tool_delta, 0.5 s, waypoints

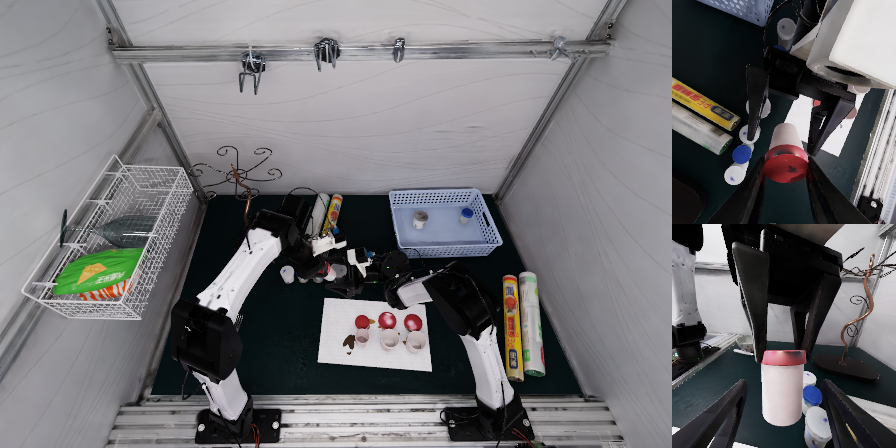R -24 758 425, -99 -11 -7, -6 -6 100, 74. L -45 720 420, 46 89 8, 34 -9 -94, 41. Camera 905, -1 78 62, 100 1 0

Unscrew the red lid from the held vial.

R497499502501500500502 L499500502500500500493
